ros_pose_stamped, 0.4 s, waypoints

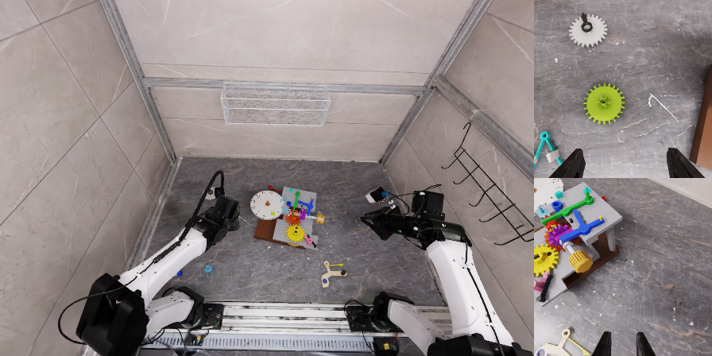R 259 -264 222, 59 45 -67, 61 -79 1, 20. L 293 227 140, 65 8 -76, 14 -99 1, 64. Camera -119 83 849, 65 -1 -76, 1 -100 3
right_pose: {position: {x: 0.2590, y: -0.2642, z: 0.2224}, orientation: {x: -0.865, y: -0.298, z: -0.383, w: 0.128}}
right_gripper: {position: 0.0202}
left_pose: {position: {x: 0.2934, y: 0.2274, z: 0.1398}, orientation: {x: -0.935, y: -0.067, z: -0.347, w: 0.018}}
left_gripper: {position: 0.0642}

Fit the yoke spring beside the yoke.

right_pose: {position: {x: 0.2588, y: -0.2641, z: 0.2223}, orientation: {x: -0.865, y: -0.298, z: -0.382, w: 0.128}}
right_gripper: {position: 0.0196}
left_pose: {position: {x: 0.2466, y: 0.3526, z: 0.0616}, orientation: {x: -0.934, y: -0.158, z: -0.318, w: 0.042}}
left_gripper: {position: 0.0648}
